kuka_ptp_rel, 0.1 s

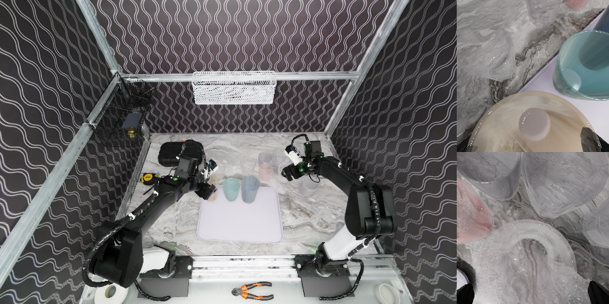R joints 3 95 64 -29 -13 -24, 399 -247 102, 47 25 -85, 49 -87 2, 93. L joints -19 75 49 -27 18 23, 305 147 138, 44 -47 -77, -73 -69 0, 83. Camera -123 58 881, 63 0 -77, -1 -100 -1

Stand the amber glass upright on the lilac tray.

R: PTP_REL {A1 0.41, A2 1.15, A3 0.76, A4 0.29, A5 0.18, A6 0.33}
R: GRIP(94.0)
L: PTP_REL {A1 -0.01, A2 0.17, A3 -0.38, A4 0.41, A5 -0.01, A6 -0.01}
L: GRIP(78.9)
